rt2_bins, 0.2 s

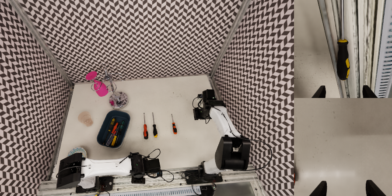R 323 -339 119, 28 -1 -96, -1 -100 1, 50. L 27 48 75, -1 1 -100, -99 11 1, 49. Camera -93 -8 993, 55 -1 -84, -7 -100 -3

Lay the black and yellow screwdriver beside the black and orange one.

0 128 128 128 128 127 128 114 128 128 128 128 128 128 114
